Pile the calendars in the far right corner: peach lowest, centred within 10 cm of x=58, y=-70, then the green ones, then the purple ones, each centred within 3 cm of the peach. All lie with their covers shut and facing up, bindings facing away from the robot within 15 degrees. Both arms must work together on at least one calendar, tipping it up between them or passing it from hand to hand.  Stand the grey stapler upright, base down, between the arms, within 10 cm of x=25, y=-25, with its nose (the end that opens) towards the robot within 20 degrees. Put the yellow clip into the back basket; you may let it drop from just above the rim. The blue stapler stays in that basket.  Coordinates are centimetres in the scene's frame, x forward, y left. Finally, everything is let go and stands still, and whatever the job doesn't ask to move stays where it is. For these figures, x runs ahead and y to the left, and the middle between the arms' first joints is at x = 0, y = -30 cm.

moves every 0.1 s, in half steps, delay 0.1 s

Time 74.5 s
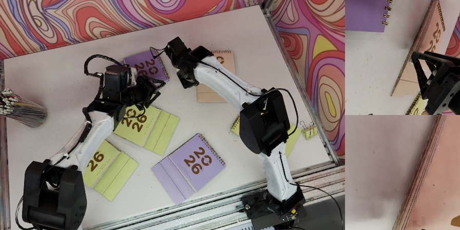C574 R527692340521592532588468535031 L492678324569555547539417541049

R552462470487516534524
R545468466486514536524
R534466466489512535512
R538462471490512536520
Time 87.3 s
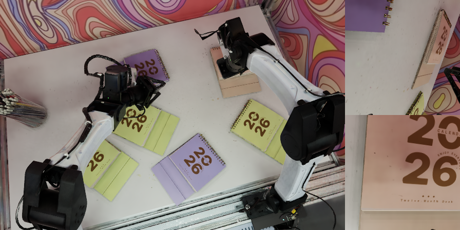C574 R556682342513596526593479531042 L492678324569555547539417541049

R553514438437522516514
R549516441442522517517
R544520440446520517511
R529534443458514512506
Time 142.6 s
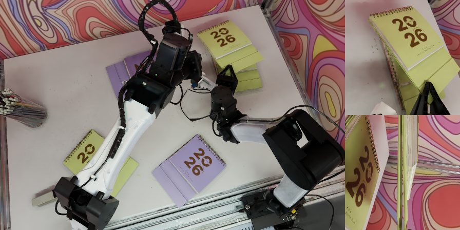C574 R552672339531515594496401517005 L518644333546558567584448488035

R524506491505534496495
R518508492503530495495
R517508491500530496495
R516506493500528496495
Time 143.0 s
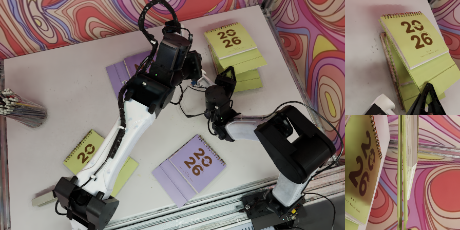C574 R553674339542513590496401516005 L518644333546558567584448488035

R514502492500526496495
R514502492500522496495
R514500492500518496495
R513496494500514496495
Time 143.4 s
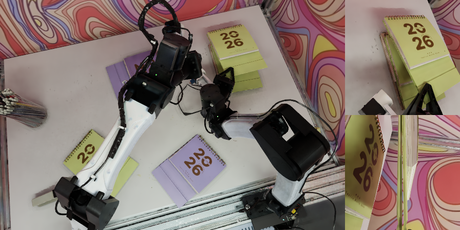C574 R554675339548513587497401517005 L518644333546558567584448488035

R512494495502514497495
R510494494502512497495
R510496494502510497495
R507498495500508496495
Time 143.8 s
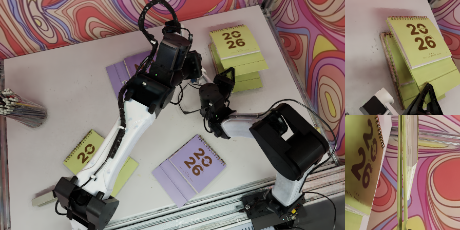C574 R554675338551513585497401517005 L518644333546558567584448488035

R505500496
hold
hold
hold
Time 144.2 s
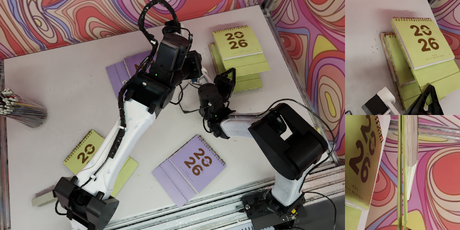C574 R555675338554512584496401516005 L518644333546558567584448488035

hold
hold
R494512499500500500495 L474510489494498506488
R490526497503500499495 L448518474488498509488
R489534496504502500495 L431520467484498511494
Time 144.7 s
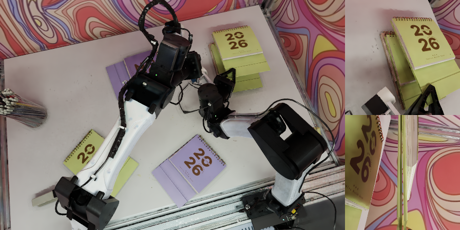C574 R555676338554512583496401517005 L517646333545560566585448489027

R493530496505502503495 L415500459484498511488
R498518499509502505495 L411478457488498509488
R501506503509502508495 L420476451488500509493
R501500503509502508495 L422488447485500510488
